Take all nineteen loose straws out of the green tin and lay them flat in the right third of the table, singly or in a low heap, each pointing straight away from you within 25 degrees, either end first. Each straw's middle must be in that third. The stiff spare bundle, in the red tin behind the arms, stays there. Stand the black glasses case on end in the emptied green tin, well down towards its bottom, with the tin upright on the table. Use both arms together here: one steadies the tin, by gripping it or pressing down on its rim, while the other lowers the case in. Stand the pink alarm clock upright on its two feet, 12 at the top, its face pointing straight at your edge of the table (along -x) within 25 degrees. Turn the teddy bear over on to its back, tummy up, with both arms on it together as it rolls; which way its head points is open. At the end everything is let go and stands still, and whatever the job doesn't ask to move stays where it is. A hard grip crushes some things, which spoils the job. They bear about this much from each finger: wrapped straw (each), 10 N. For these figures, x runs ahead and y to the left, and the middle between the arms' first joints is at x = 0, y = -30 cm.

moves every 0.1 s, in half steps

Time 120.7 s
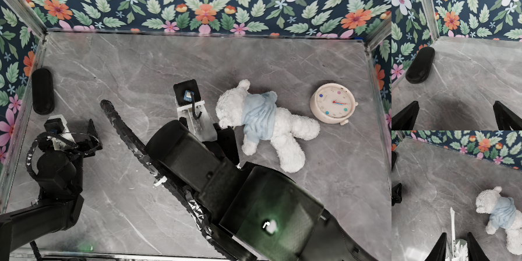C572 R495616286482574565596498529029 L411671310478529593598506521096

R487630485425492480505
R493620484431492479500
R499590482445494485500
R501562482459494488500
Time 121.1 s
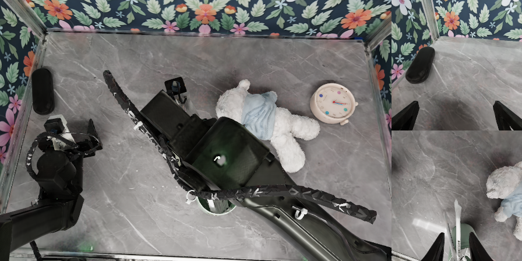C572 R493632288488591540595499531032 L411671310478529593598506521096

R507536478474496491500
R507520482482496493500
R507516486488498495500
R505514490490498495500
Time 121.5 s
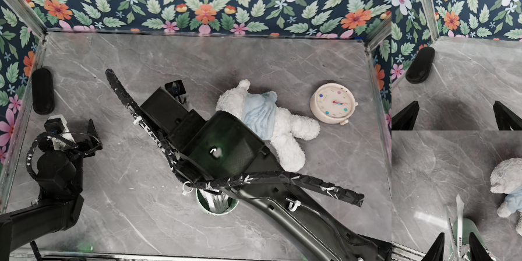C572 R493634286488593535595501532032 L411671310478529593598506521096

R506516492492498492500
R506516492492498492500
R506514494494498494500
R504510496496500496500
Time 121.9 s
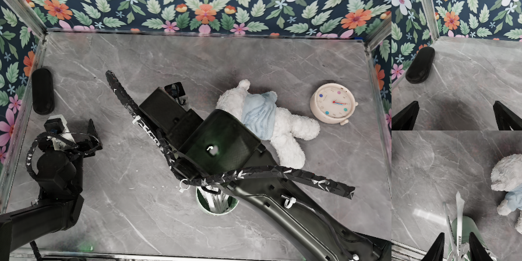C572 R494635285489594532595499533032 L411671310478529593598506521096

R502504498
R502504500
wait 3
R498510504
R498518508
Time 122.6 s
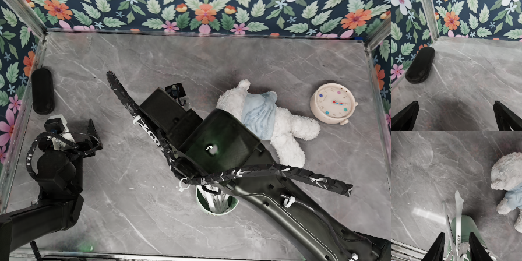C572 R494636285490595531595499533032 L411671310478529593598506521096

R497536516
R493544522
R491542524
R487536525504498506500
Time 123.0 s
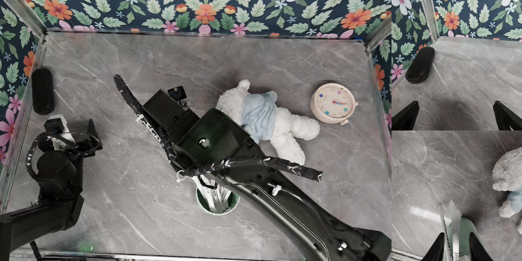C572 R495644287493595529595497532032 L411671310478529593598506521096

R487524521504498506500
R489514515504498506500
R489504511504498506491
R492502504502498504491
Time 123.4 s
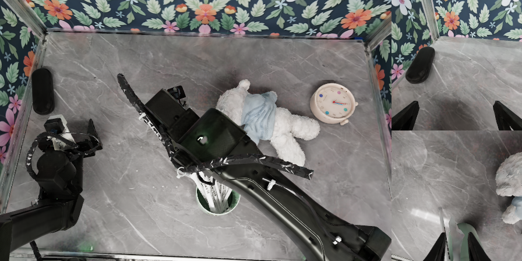C572 R493647289491595530595499532026 L411671310478529593598506521096

R494500502502498502494
hold
hold
hold
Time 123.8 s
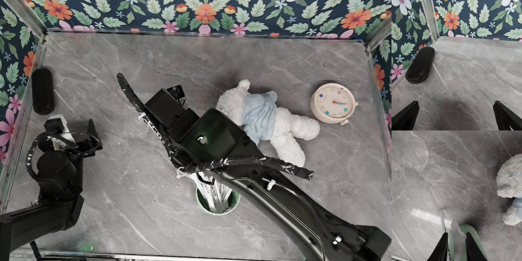C572 R493647290490595531595499532023 L411671310478529593598506521096

R500500500502500500484
R500500500500500500484
R502498500500500500492
R500496500
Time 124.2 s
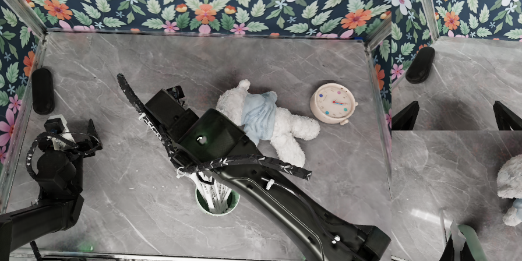C572 R493647290491595531595499533006 L411671310478529593598506521096

R500496500
R500496500
R500496500
hold
hold
R500496500
R500496500
R500496500
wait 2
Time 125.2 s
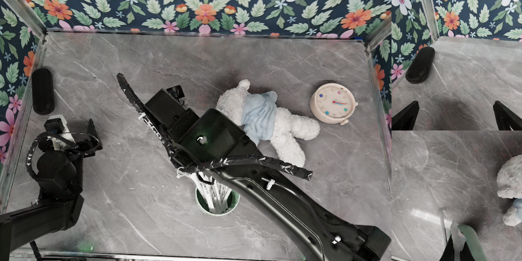C572 R493647290490595531595499533006 L411671310478529593598506521096

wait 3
R498494508504500502500
R495486516506500502500
R488466535516500505500
R482448551524500509500
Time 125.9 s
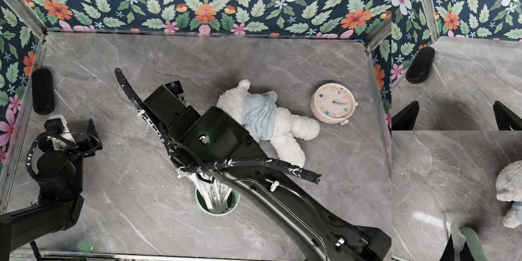C572 R491642292487593535595501533006 L411671310478529593598506521096

R487440557532500508500
R487434559538500508500
R488424551544500508500
R490404545549502512500
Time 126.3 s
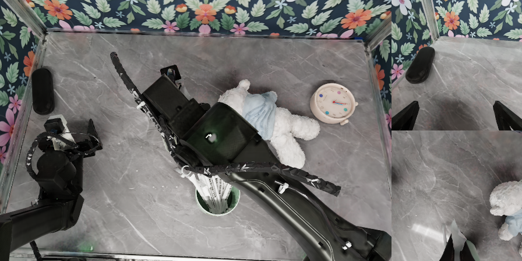C572 R490635298484587547594500533006 L411671310478529593598506521096

R494382532555502515500
R497364520559502519500
R498364504557500519500
R500372496555500519500
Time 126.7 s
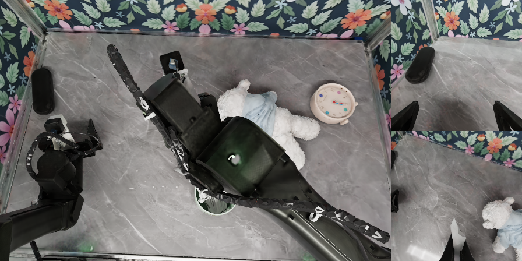C572 R490619300478572566594499533006 L411671310478529593598506521096

R500400498545502514500
R500426500535502510500
R496450504524502507500
R498472504516502505500
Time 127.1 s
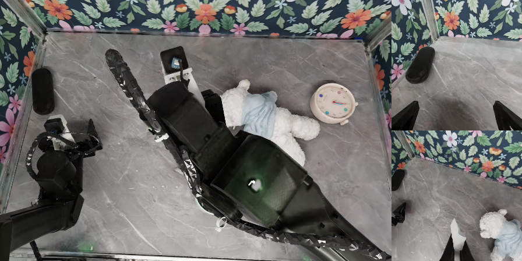C572 R490610300475561575594499533006 L411671310478529593598506521096

R498480502512502503500
R498480500510502504500
R500476498510500504500
R498478498510500504500
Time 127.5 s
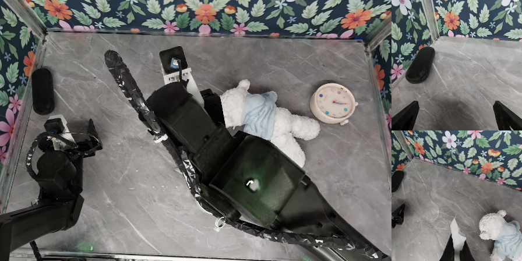C572 R490610300475560576595498532006 L411671310478529593598506521096

R500480496508500504500
R500484498506500504500
R500492500
hold
